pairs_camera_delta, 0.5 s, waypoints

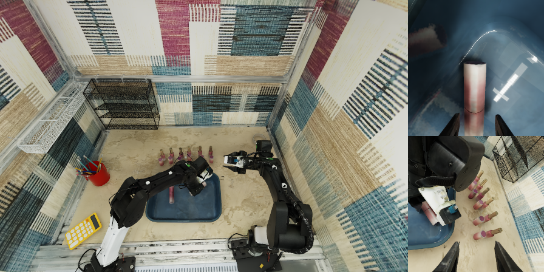R 105 119 837, -84 0 55, 11 -98 18, 43. L -41 276 924, 14 57 81, 60 60 -53, 42. Camera 911, 2 -66 -75

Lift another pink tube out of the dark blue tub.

R: position x=+0 y=+0 z=+0 rotation rx=+0.0 ry=+0.0 rz=-0.1 grip=+1 | L: position x=-4 y=+11 z=+13 rotation rx=-0.5 ry=-0.3 rz=+0.2 grip=-1
